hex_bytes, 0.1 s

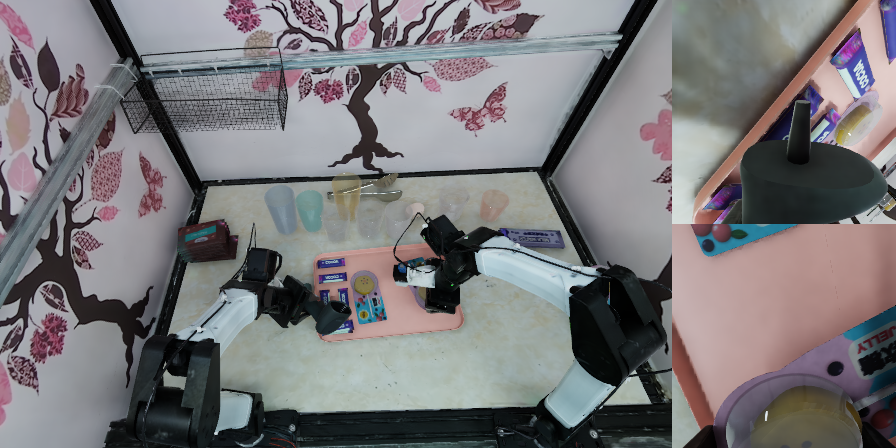R 187 815 397, -19 98 7, 17 -4 98, 73. L -104 820 383, 57 78 26, 47 -57 68, 33. Camera 886, -4 79 61, 100 5 0

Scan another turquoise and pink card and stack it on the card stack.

8547D57E286488A76B433800800800800800800FFF
